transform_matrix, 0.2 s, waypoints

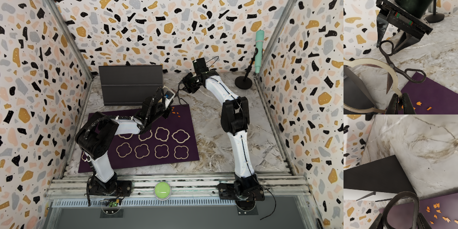R 541 -32 141, 39 58 -71, -46 -54 -70, 39. L 411 30 157, 78 -54 -30, -61 -76 -23, 5. Camera -199 -11 928, 56 4 -82, 3 -100 -2
right matrix: 0.795 -0.463 0.392 0.541 -0.604 -0.542 0.584 -0.032 -0.058 -0.701 -0.711 0.141; gripper: 0.039
left matrix: 0.105 -0.613 0.783 0.411 -0.363 -0.756 -0.544 0.030 0.926 -0.227 -0.302 0.157; gripper: 0.005

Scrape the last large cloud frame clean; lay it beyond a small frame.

right matrix: 0.794 -0.464 0.393 0.541 -0.605 -0.540 0.585 -0.032 -0.060 -0.702 -0.710 0.141; gripper: 0.000
left matrix: 0.105 -0.606 0.789 0.412 -0.360 -0.762 -0.538 0.030 0.927 -0.227 -0.298 0.159; gripper: 0.000
